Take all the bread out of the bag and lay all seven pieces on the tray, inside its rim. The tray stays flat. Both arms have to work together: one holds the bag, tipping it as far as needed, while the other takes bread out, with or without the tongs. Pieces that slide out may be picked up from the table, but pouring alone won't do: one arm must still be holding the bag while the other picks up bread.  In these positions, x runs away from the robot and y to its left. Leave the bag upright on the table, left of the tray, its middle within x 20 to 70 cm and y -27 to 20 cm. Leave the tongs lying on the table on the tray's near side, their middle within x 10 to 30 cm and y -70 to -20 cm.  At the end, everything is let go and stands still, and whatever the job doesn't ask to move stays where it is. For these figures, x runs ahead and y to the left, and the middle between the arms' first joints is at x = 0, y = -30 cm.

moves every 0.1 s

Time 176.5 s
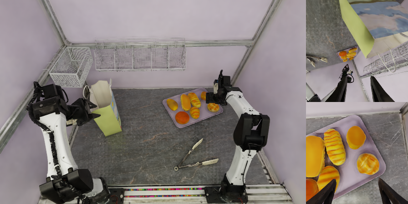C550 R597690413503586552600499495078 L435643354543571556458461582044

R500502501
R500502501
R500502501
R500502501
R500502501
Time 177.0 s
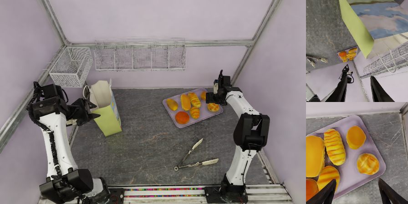C550 R597690413503586552600499495078 L434643354542571556458461582044

hold
hold
hold
hold
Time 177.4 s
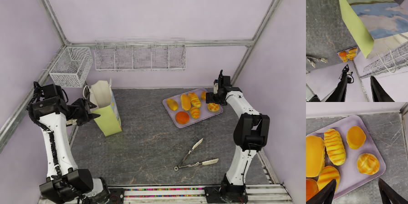C550 R597690413503586552600499495078 L434643354542571556458461582044

hold
hold
hold
hold
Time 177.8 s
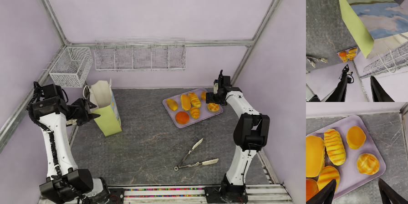C550 R597690413503586552600499495078 L434643354542571556458461582044

done
